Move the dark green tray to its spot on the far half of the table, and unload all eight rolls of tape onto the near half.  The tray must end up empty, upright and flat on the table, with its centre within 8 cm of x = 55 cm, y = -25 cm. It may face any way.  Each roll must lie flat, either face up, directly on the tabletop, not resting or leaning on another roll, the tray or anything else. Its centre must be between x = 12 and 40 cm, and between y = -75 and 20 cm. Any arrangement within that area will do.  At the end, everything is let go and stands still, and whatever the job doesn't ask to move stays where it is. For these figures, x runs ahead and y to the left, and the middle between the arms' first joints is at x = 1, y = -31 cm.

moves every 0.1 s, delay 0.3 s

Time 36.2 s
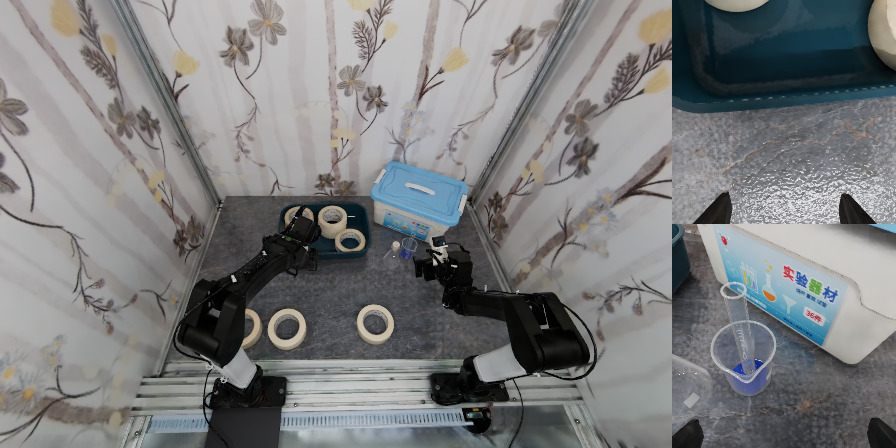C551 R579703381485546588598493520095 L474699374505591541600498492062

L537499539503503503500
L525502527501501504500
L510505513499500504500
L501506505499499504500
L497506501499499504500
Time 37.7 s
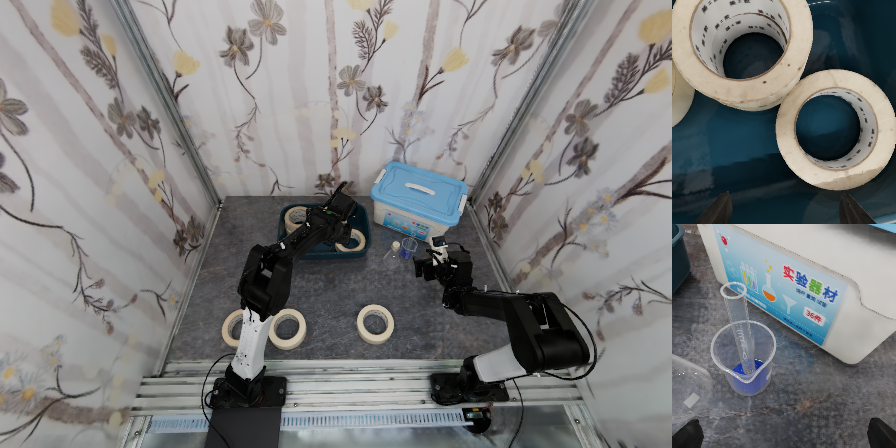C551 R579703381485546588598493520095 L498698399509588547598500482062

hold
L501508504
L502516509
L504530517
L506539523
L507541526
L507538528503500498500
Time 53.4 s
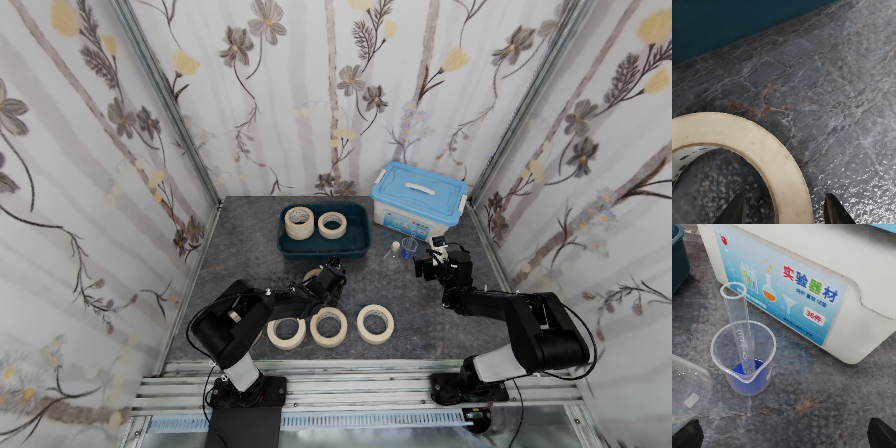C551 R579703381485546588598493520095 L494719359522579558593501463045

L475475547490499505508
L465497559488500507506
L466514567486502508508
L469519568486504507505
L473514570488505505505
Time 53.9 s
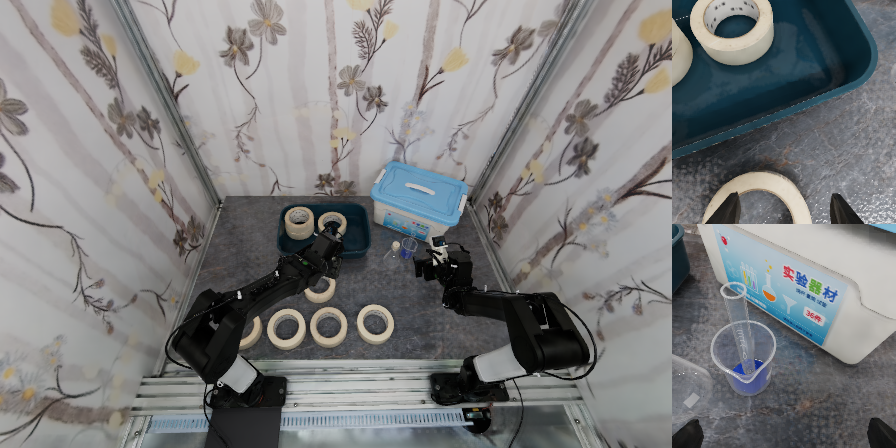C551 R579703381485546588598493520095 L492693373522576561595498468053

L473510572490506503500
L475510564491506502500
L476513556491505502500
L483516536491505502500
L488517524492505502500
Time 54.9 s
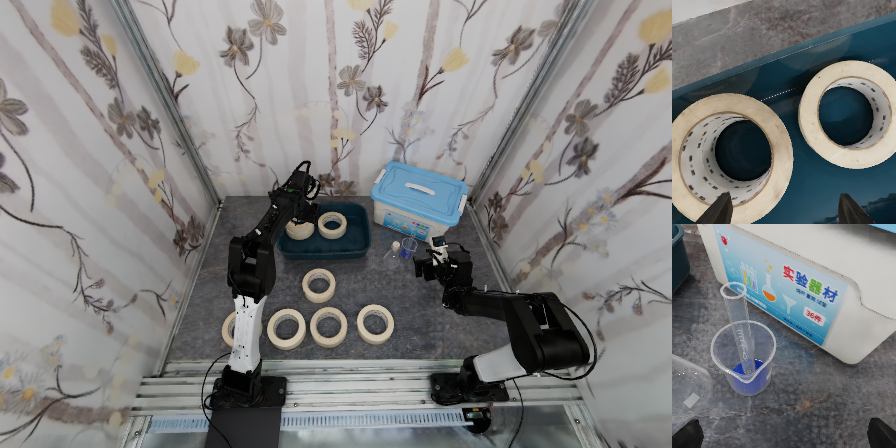C551 R579703381485546588598493520095 L473695420515586548595501469061

L498513504498502500500
L498511504
L498506503
L499501502
L500497501
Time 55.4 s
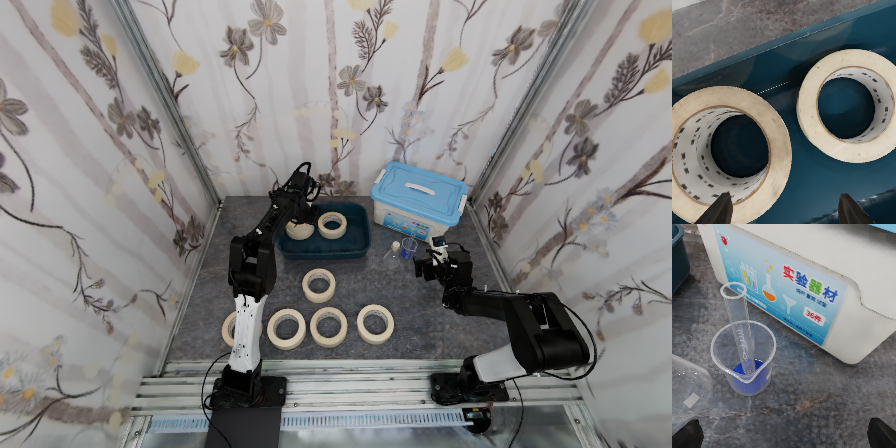C551 R579703381485546588598493520095 L472698419515588546595500468061

L501497501
hold
hold
hold
hold
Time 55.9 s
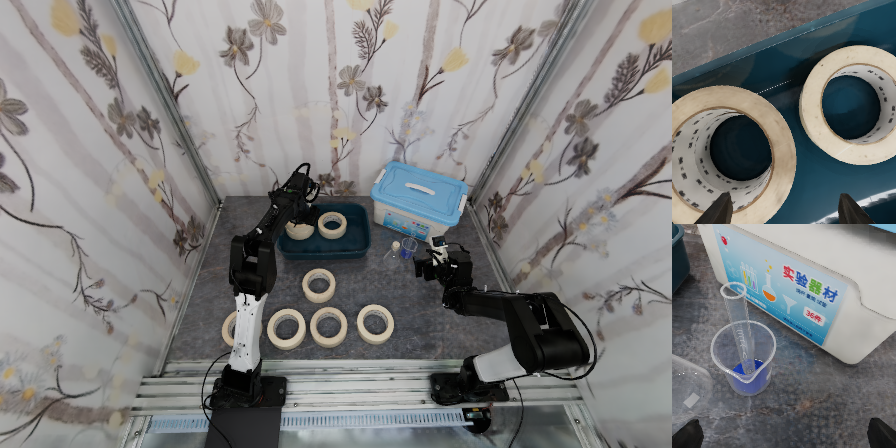C551 R579703381485546588598493520095 L472699420516588545594500467061

hold
L501508503
L502515506
L503526512
L505534518
L505530518
L505522516
L504508512503500499500
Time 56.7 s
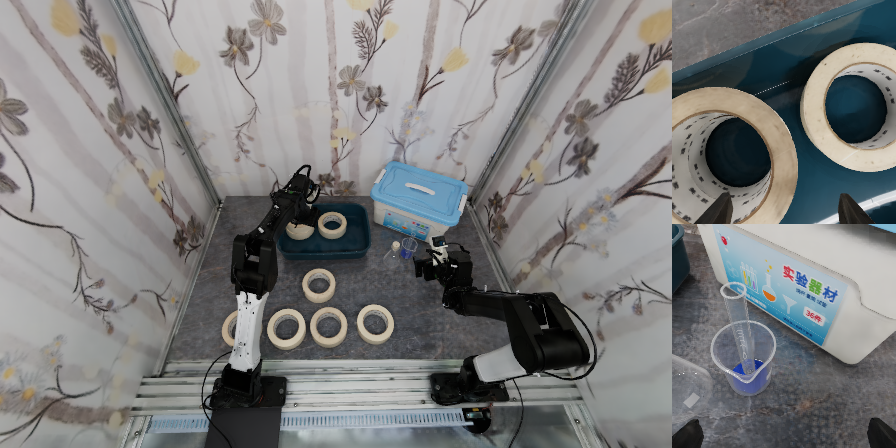C551 R579703381485546588598493520095 L472703421516589544594500467061

L504498510504500499500
L503497507503500499500
L502498505
L502499504
L502500504502500499460
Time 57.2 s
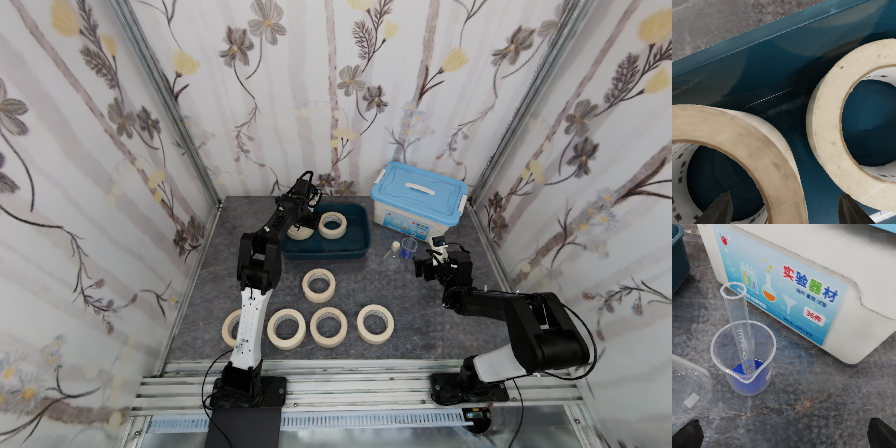C551 R579703381485546588598493520095 L473711424516589543594500467061

L502500503501500499460
L501501502501500499460
L501502500500500500478
L500503499499500500480
L500503499499500500480
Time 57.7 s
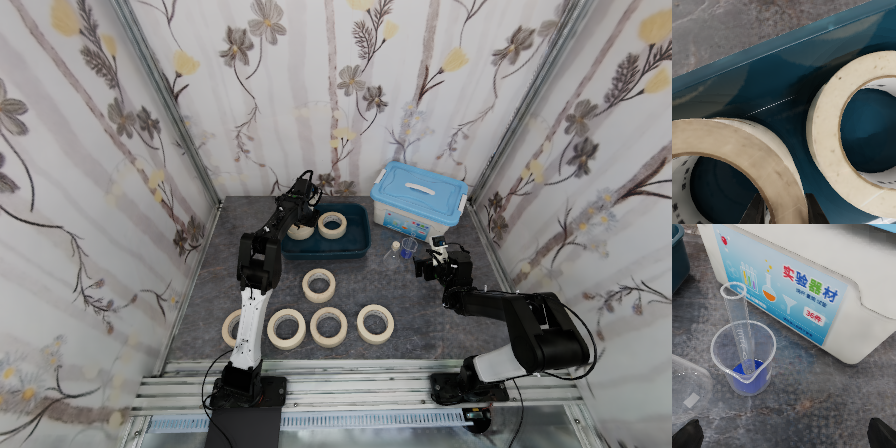C551 R579703381485546588598493520095 L473710426516588545594500467022

L500502499499500500480
L500493498
L500483496
L499459495500498500490
L498436495500495500490
L489425486502492500490
L479429473501490500490
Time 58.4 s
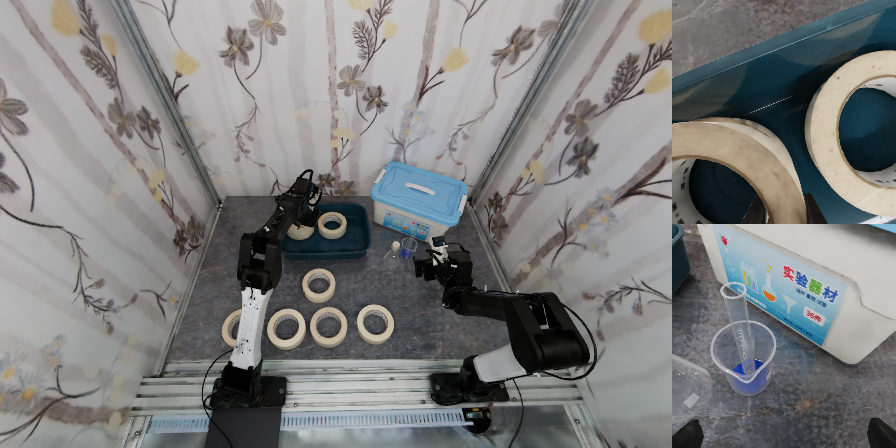C551 R579703381485546588598493520095 L473709425516588544594499466021

L462459446496487502490
L447468433498484502490
L436469431502481502490
L435463442509479501490
L438466451513479501490
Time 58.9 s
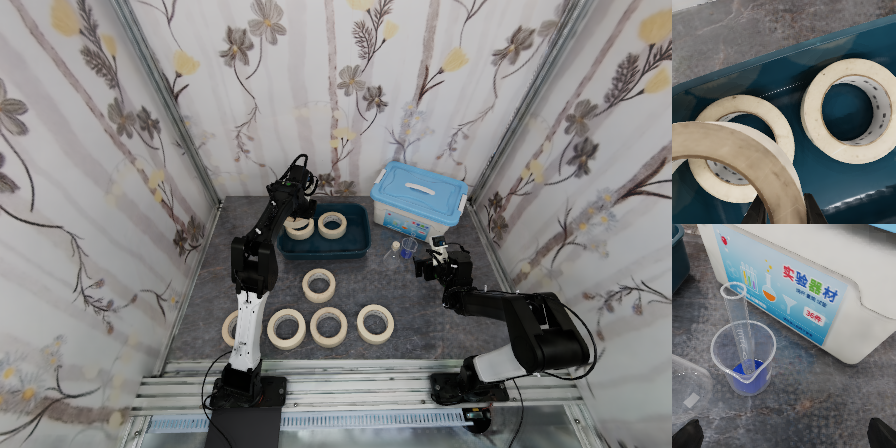C551 R579703381485546588598493520095 L469694416514590541596497474021

L441475450512480501490
L443492449510481502490
L444505450509482502490
L449522455508484503490
L454533461508486503490
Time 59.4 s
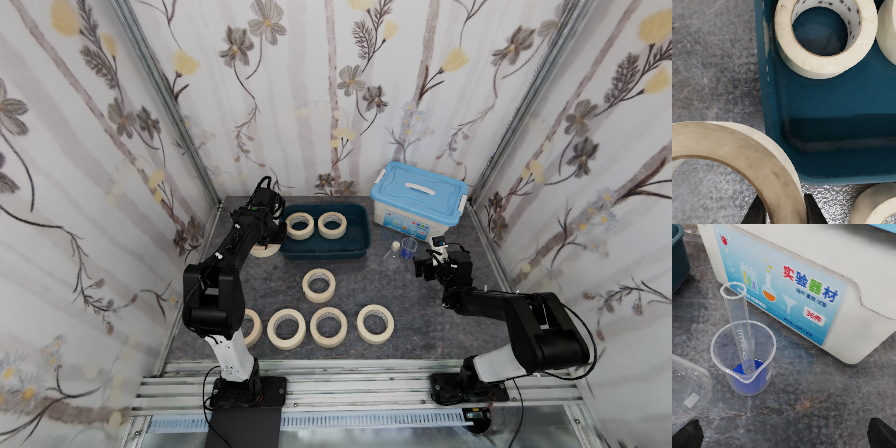C551 R579703381485546588598493520095 L445691388503591541600498497021

L463536472509490503490
L469534480510494503490
L479523495512497503490
L487514505512500504490
L493504513512502504490
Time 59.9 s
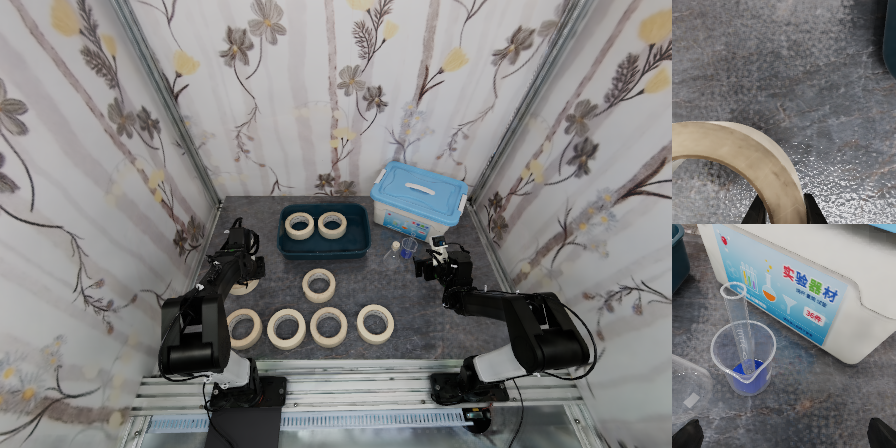C551 R579703381485546588598493520095 L428710365495592538599498517021

L495503513510502504490
L495506509507501503490
L496507505505501502490
L496504503504500502525
L496502502503500502525
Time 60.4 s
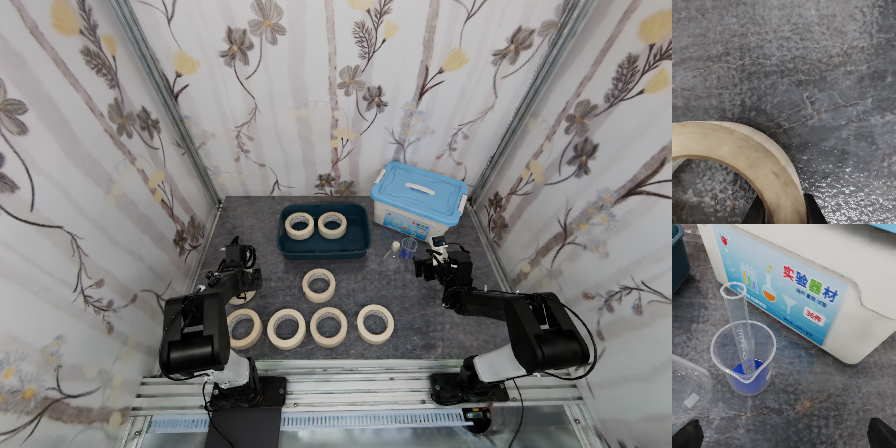C551 R579703381485546588598493520095 L424719363494590544598498518021

L497501499502500502521
L497501497
L497500495
L497501495
L497501494
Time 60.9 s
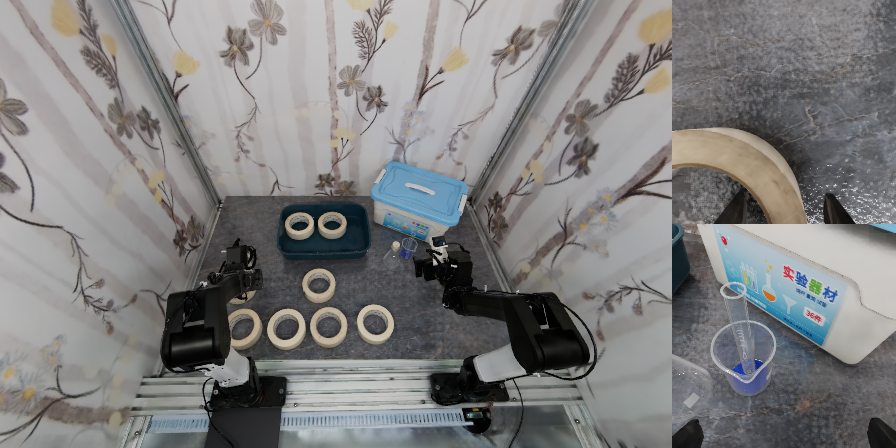C551 R579703381485546588598493520095 L424721366493588547598498518044

L498501494
L498500495
L498497498
L498496500
L499496500
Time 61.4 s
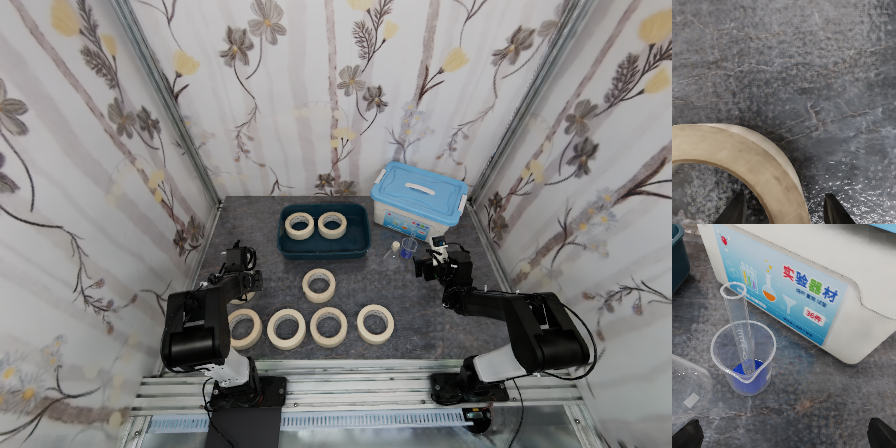C551 R579703381485546588598493520095 L424722365493588547598498518044

L499496500
L499498500
hold
hold
hold
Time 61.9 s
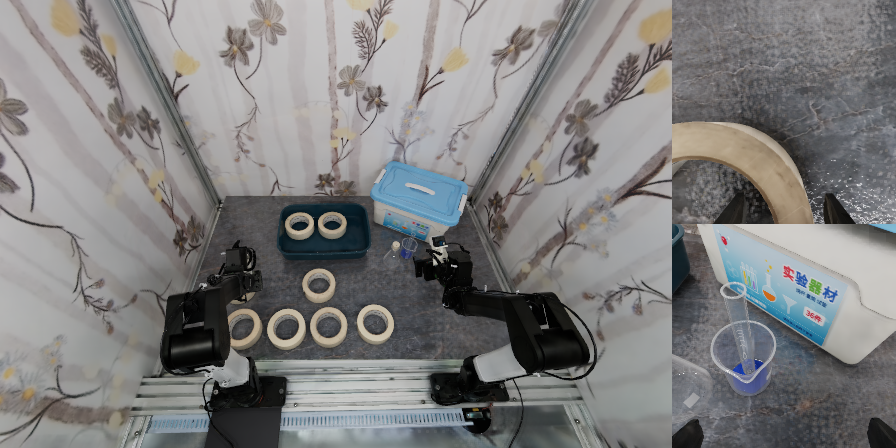C551 R579703381485546588598493520095 L423721365492588548598499518044

L500491499
L500481499
L502459501500502500500
L502440505501503500500
L518439515501506500500
L535450519499509499500
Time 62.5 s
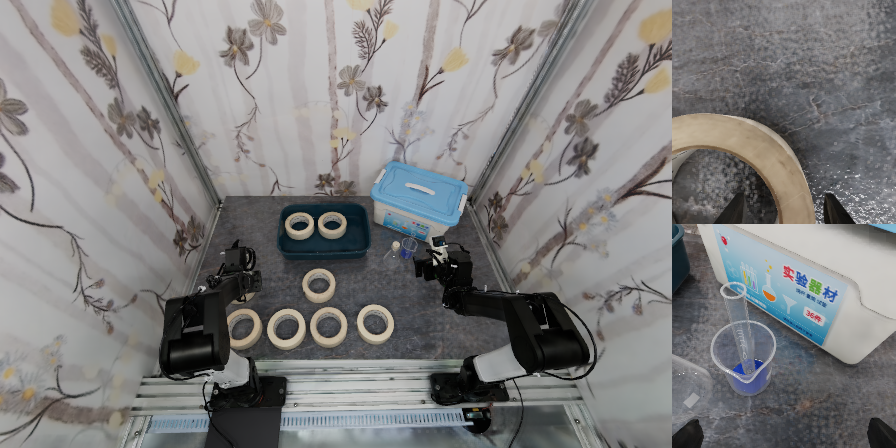C551 R579703381485546588598493520095 L423719363492588547598499518044

L557476525496512498508
L569494530495513498508
L571507536496512498507
L570508540498512498500
L570503545501512498506
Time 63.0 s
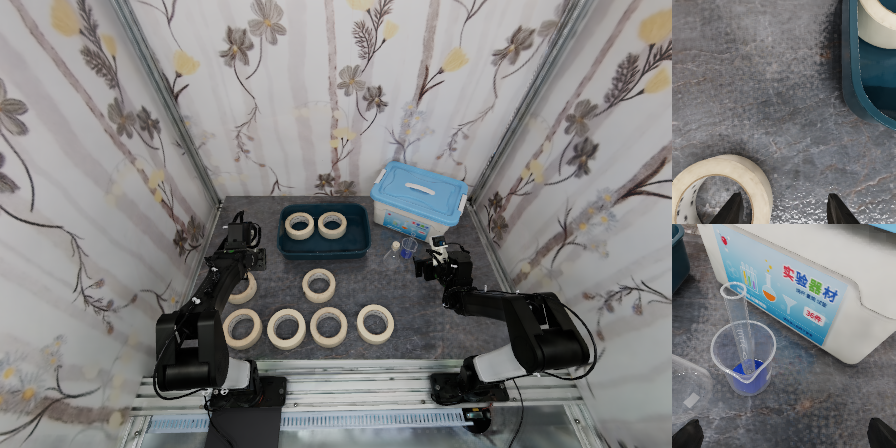C551 R579703381485546588598493520095 L434697374496584554600501506050

L571499549503513498500
L573499550503513498505
L574501549503513499500
L574503547502512499500
L574505545501512499500
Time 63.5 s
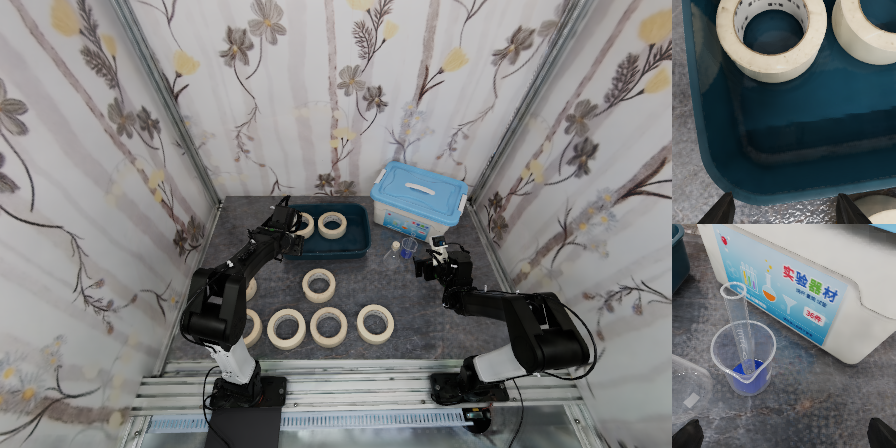C551 R579703381485546588598493520095 L462699390508585551599500484059

L567507539500510500500
L560509533499508500500
L545511521497505501500
L533512513496503501500
L518514504496501501500
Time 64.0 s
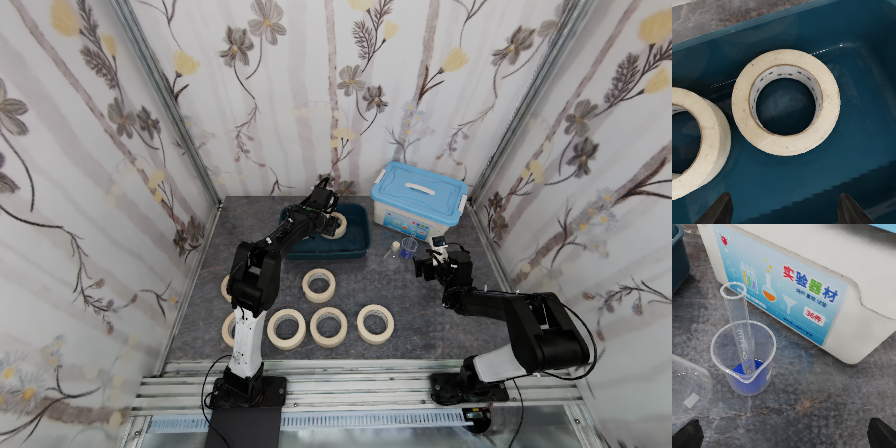C551 R579703381485546588598493520095 L491697411518582555595500468061

L509514499496500501500
L505514497496500501500
L506513498497500501500
L507512499
L507511500
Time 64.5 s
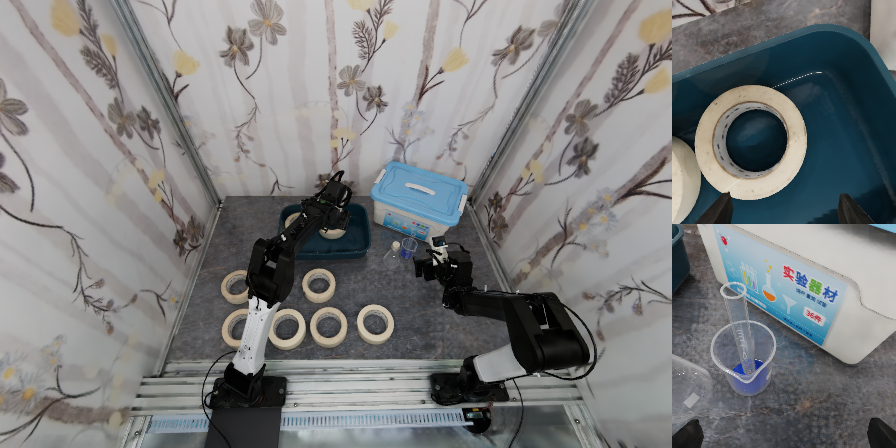C551 R579703381485546588598493520095 L500697417520582554593500464061

L506510500
L505506500
L503501500
L501498501
L500498501
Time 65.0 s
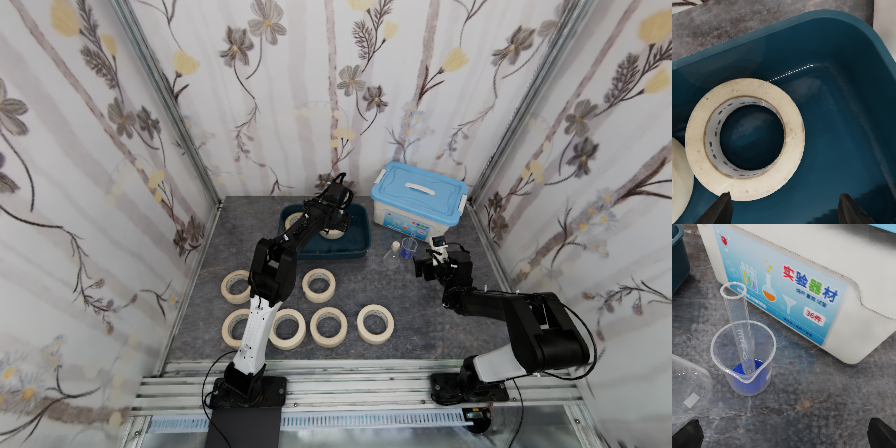C551 R579703381485546588598493520095 L501700416519583552593501464061

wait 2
L502506504
L504513508
L508527515
L511539521
L512543523
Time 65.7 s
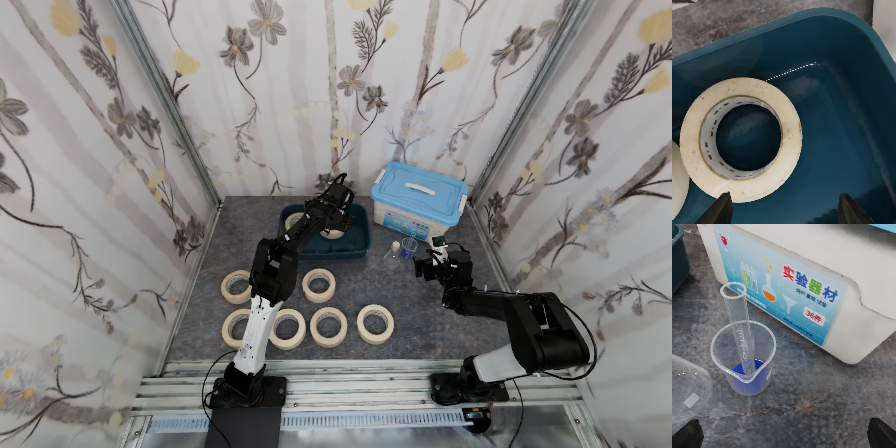C551 R579703381485546588598493520095 L501701416519584551593500464061

L512542522
L510529518
L509517515
L507505511503500498500
L505501506
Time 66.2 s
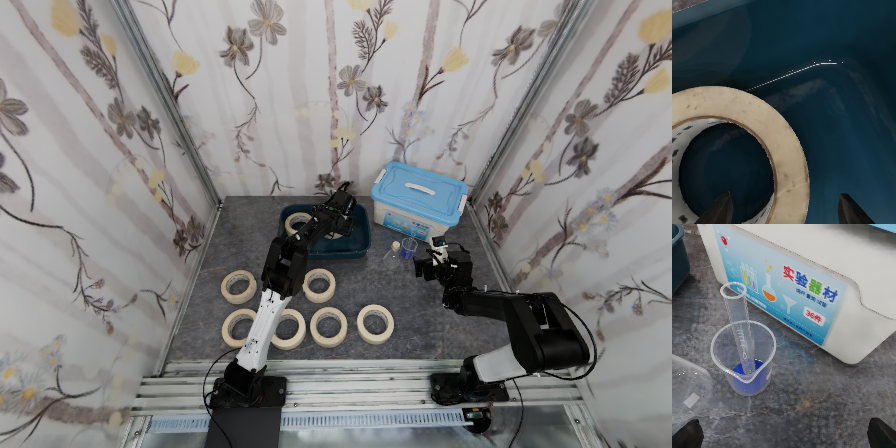C551 R579703381485546588598493520095 L504717423518585549594500465061

L503501503
L503501502
L502501502
L502501502501500499460
L502501501500500500460
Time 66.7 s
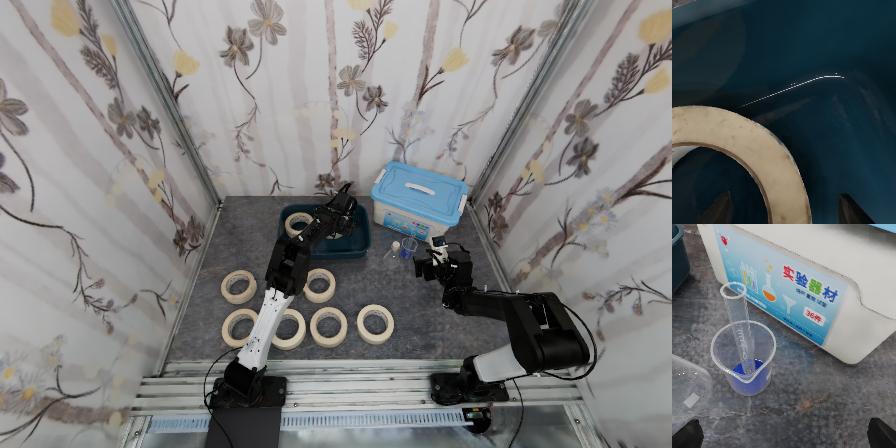C551 R579703381485546588598493520095 L506720426519584551594500465061

L502502500500500500460
L501504498499501500476
L501504498499501500477
L501504498499501500477
L500504498
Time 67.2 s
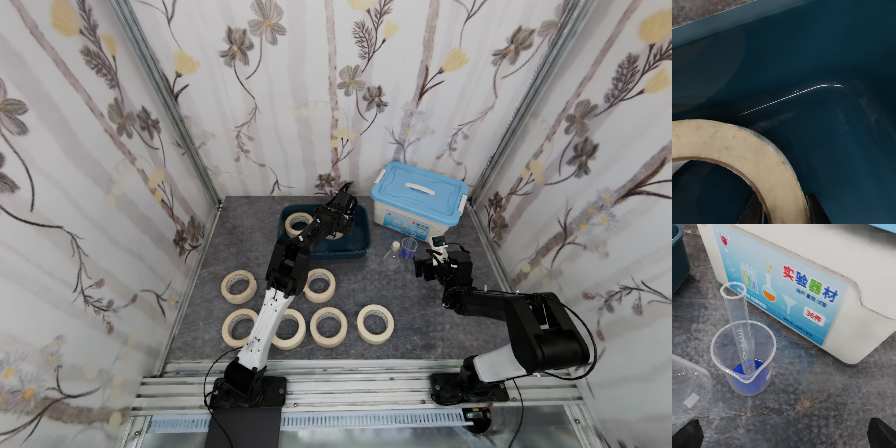C551 R579703381485546588598493520095 L506719427519583552594500465024

L500494496
L499483493
L504463478499502500490
L509443462499504500490
L516426442499506500490
L523409435503507499490
L525401434506508497490
L522403434507508496490
L518420431506507497490
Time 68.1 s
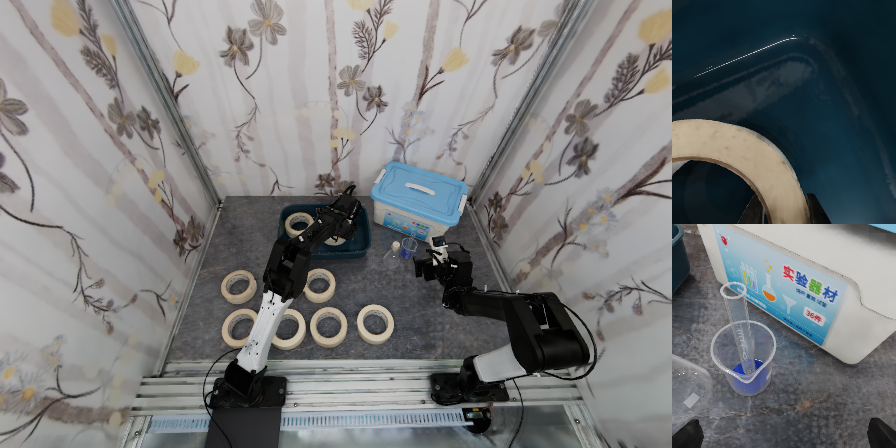C551 R579703381485546588598493520095 L510714414519587545592500461024

L515437426504506499490
L515468424503506500490
L516491425503506499490
L511521439504505499490
L510537457506503496490
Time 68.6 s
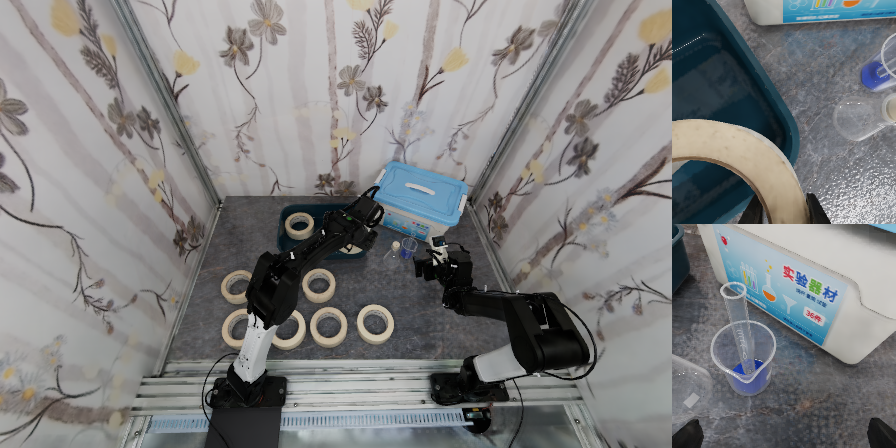C551 R579703381485546588598493520095 L524689385529585544585499447024

L510540477508500494490
L511535490510498492490
L514518504512497490490
L514512512511497490490
L512508513509497492490
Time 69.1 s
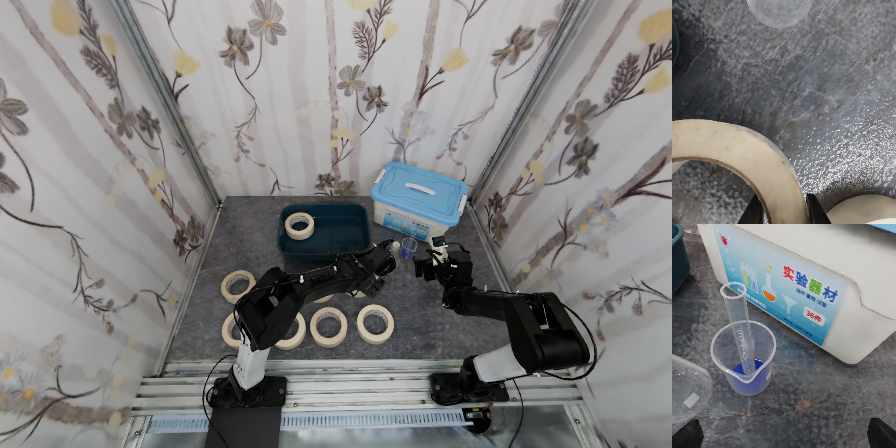C551 R579703381485546588598493520095 L527711356527590534578500437024

L507505513508497494490
L505501512507497496490
L503502510506498497490
L501504508504498498523
L500506506503498498523
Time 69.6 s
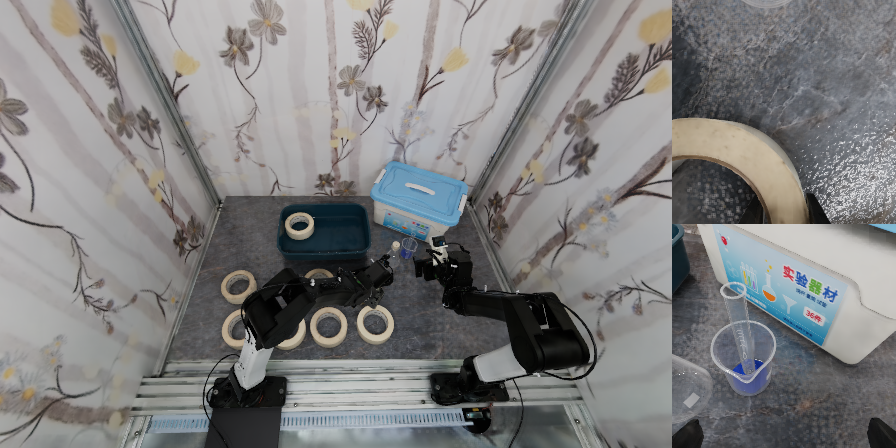C551 R579703381485546588598493520095 L529721356532586540578499438023

L499506506502498499519
L497501504
L497496504
L496496503
L496496503
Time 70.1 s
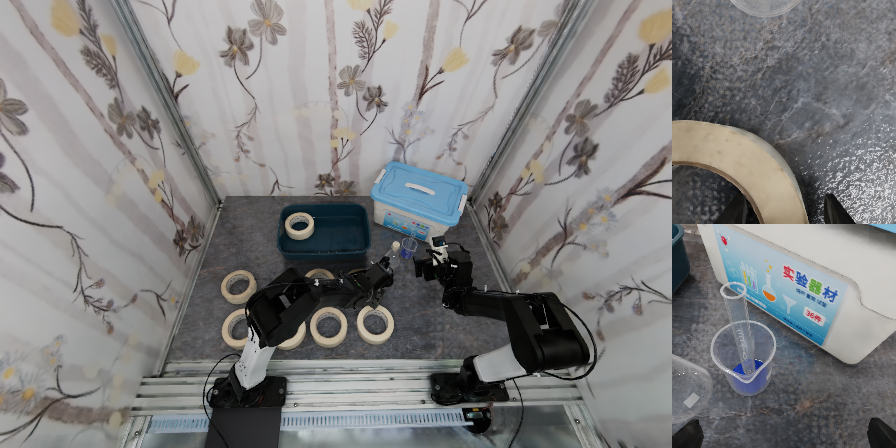C551 R579703381485546588598493520095 L531723357534584542579499438044

L496496503
L496496503
L496497503
L497497501
L499497501
L500496500
L500496500
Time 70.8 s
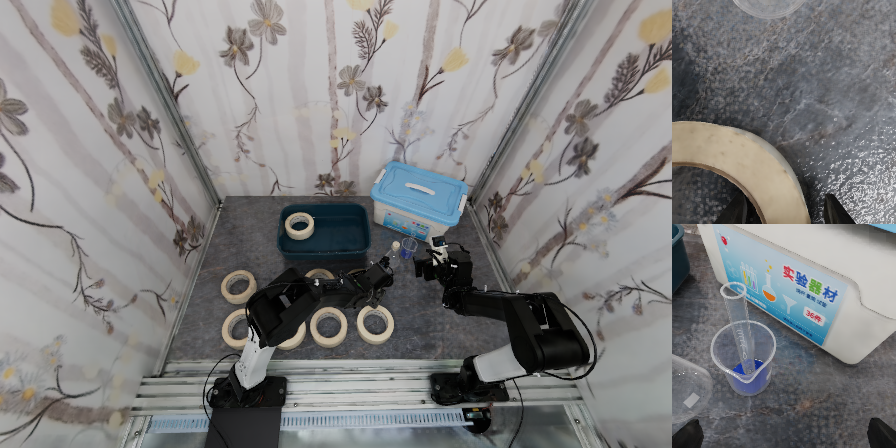C551 R579703381485546588598493520095 L531723357533584543579500439044

L500496500
L500496500
L500496500
L500496500
L500497500
L500498500
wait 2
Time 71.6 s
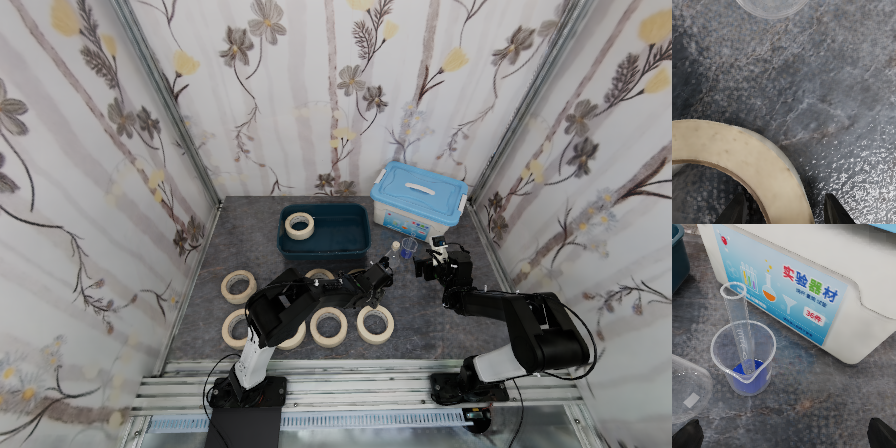C551 R579703381485546588598493520095 L530723357533584544579500439044

hold
L500490499
L500480499
L500457502
L501438505501498499500
L489436520500496499505
L472445531499494500505
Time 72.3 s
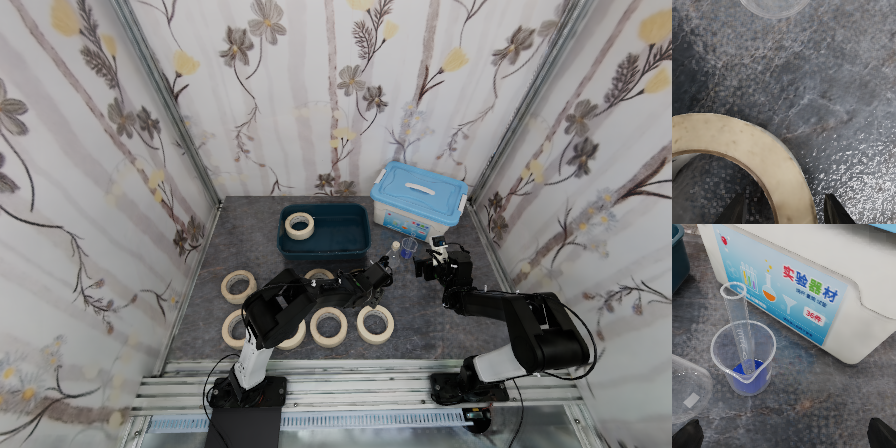C551 R579703381485546588598493520095 L529720357532584543580501439044

L449474545496492503507
L437495553494492505505
L436505555494493505506
L441504556495494503500
L447505558495495502506
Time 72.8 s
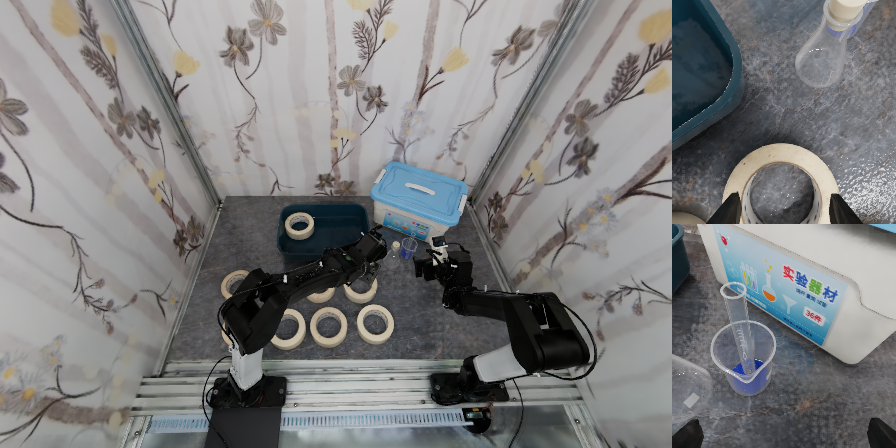C551 R579703381485546588598493520095 L520698369530582548585499448052

L448510559495496503505
L446515558494497503500
L445516557494497503500
L450514552494499502500
L456514547495500501500
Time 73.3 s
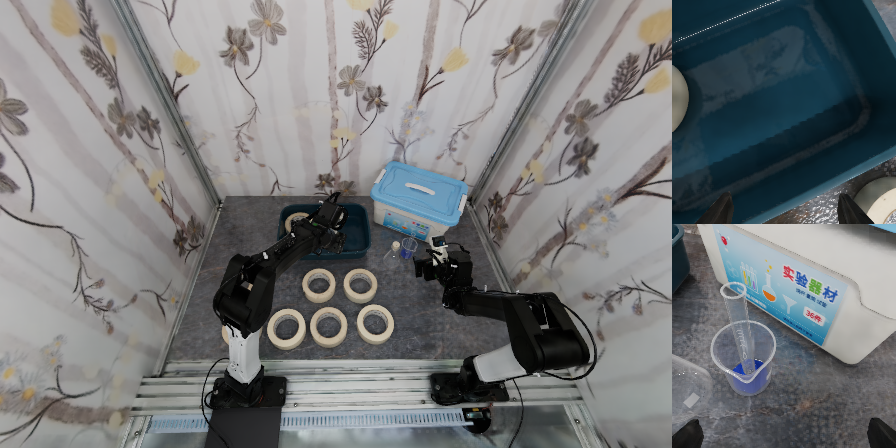C551 R579703381485546588598493520095 L493696393520585549593500463060

L469514533495503501500
L480516523495504501500
L493516511495505500500
L500515504496505500500
L502515501496504500500
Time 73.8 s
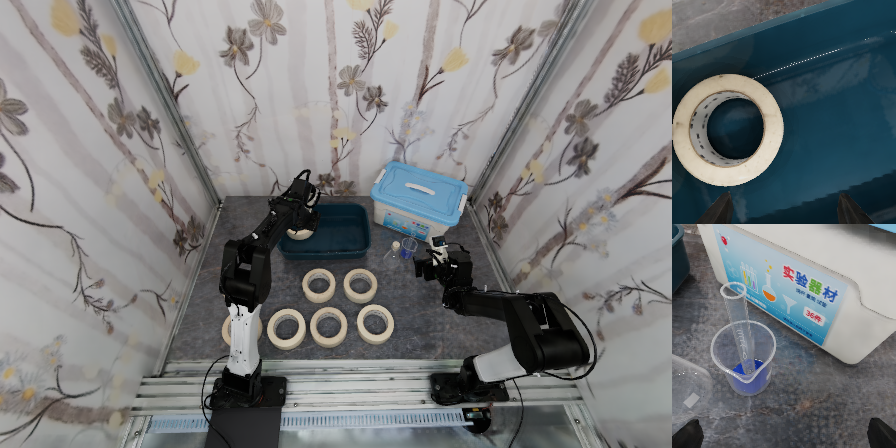C551 R579703381485546588598493520095 L472696413514586549596501471060

L502514503497503500500
L502514503497503499500
L502513504497503499500
L501512504498502499500
L500508503
